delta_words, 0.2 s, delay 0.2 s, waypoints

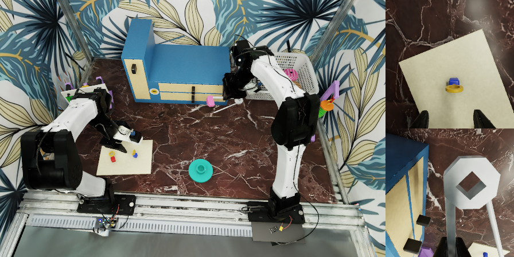R 147 697 572, -31 95 10, 20 17 -96, 7. L -232 761 384, 38 92 -10, -31 2 -95, 43. Camera 848, 2 86 52, 100 -2 0

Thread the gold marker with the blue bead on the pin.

R right 1 away 1 tipaway 0 close 7 L right 8 down 27 near 3 ccw 1 tipleft 1 open 1
